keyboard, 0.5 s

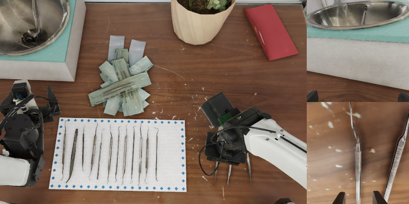R 195 820 189, 1 100 -3, 98 -1 -20, 34. L -331 753 354, -23 21 95, 97 10 21, 92. Camera 850, 1 92 40, 100 -1 0

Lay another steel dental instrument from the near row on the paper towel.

R> d1 f13 w1
